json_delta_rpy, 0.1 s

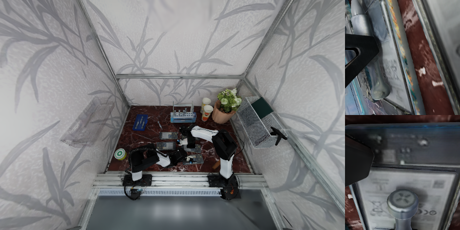R 248 -102 26, -8 -13 -99, 99 -10 -7, 13. L 224 -29 21, 69 -40 -60, -52 31 -80, 4. Camera -111 53 895, 63 1 -77, 1 -100 0

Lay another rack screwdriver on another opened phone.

{"right": {"grip": 0.10}, "left": {"position": {"x": 0.6, "y": 0.2, "z": 0.0}}}
